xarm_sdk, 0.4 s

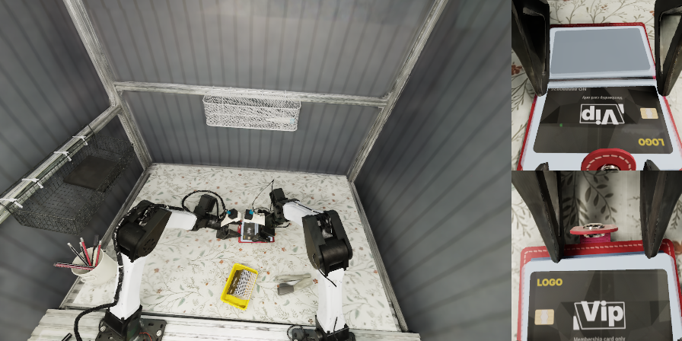R 371 -69 20, -2 63 -78, 100 1 -1, 84. L 373 5 16, 4 -88 -47, -100 -4 -1, 55. Camera -78 -69 843, 70 1 -71, 5 -100 3
right.set_servo_cartesian([370.9, -69.2, 19.7, -179.3, -39.1, 90.3])
right.set_gripper_position(751)
left.set_servo_cartesian([373.0, 4.8, 16.4, -178.9, -62.0, -88.6])
left.set_gripper_position(489)

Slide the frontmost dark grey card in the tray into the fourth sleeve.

right.set_servo_cartesian([373.1, -82.2, 24.3, -180.1, -38.0, 92.0])
right.set_gripper_position(731)
left.set_servo_cartesian([370.4, 8.0, 6.8, -181.2, -60.3, -86.1])
left.set_gripper_position(495)
